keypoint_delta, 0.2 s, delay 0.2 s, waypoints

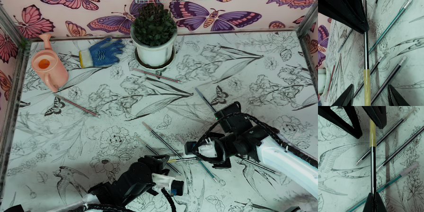R 116 817 203, -57 82 -5, -9 0 100, 6. L 12 823 183, 63 55 55, 2 69 -72, 47. Camera 893, -1 91 42, 100 1 0

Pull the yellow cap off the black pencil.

R500500499501501507502501495 L502503503504494505501492503
